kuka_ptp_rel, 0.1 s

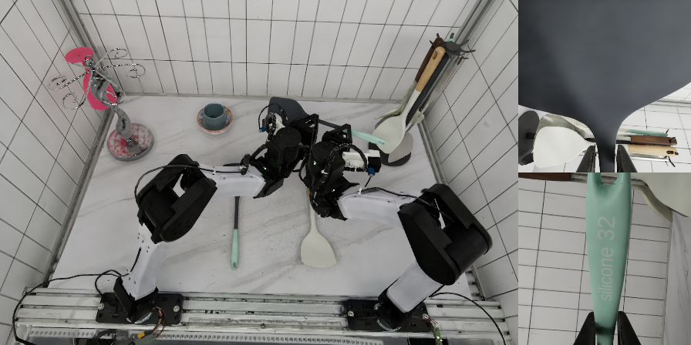R joints 36 96 45 50 66 86, 408 -197 228, 87 -50 -1, -6 -9 -99, 13. L joints -49 122 79 41 -18 -95, 448 -119 219, 86 -50 -3, 6 6 100, 14. Camera -126 30 850, 54 -1 -84, 2 -100 2

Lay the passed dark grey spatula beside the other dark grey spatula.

R: PTP_REL {A1 0.00, A2 0.00, A3 0.01, A4 0.09, A5 0.00, A6 0.01}
R: GRIP(34.0)
L: GRIP(0.0)
